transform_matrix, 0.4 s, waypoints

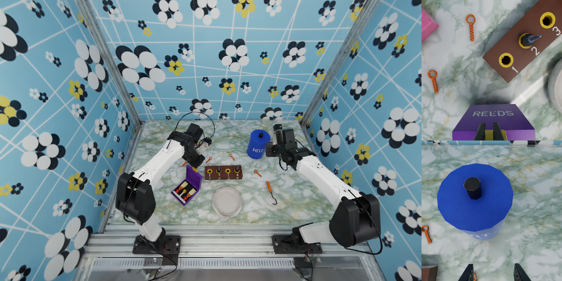R 397 -235 188, 71 1 -70, 1 -100 0, 37. L 325 133 161, 20 -19 -96, -69 -72 0, 8. Camera -116 65 884, 62 0 -78, 0 -100 -1
right matrix: 0.704 0.007 0.711 0.397 0.003 -1.000 0.006 -0.235 0.711 -0.002 -0.704 0.188; gripper: 0.037
left matrix: 0.694 -0.692 0.197 0.325 -0.666 -0.722 -0.189 0.133 0.273 0.000 -0.962 0.161; gripper: 0.008

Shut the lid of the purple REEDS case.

right matrix: 0.703 0.006 0.711 0.397 0.003 -1.000 0.006 -0.235 0.711 -0.002 -0.703 0.188
left matrix: 0.722 -0.676 0.147 0.324 -0.660 -0.737 -0.145 0.128 0.206 0.008 -0.978 0.160
